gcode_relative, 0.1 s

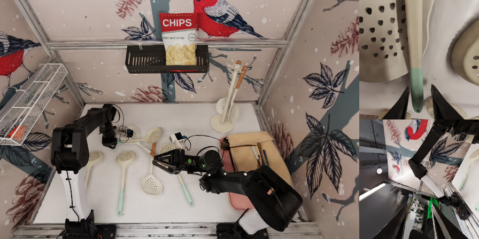R 190 24 280, -2 97 24, 16 24 -96, 46. L 417 301 29, 0 7 -100, -98 -18 -1, 38. Camera -113 -56 874, 64 0 -77, -1 -100 0

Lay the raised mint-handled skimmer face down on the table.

T1 G91 G1 X0.0 Y0.0 Z0.0 A0.0 B0.0 C0.0 S46.4
T2 G91 G1 X0.1 Y-0.3 Z0.1 A0.0 B0.0 C0.0 S37.3
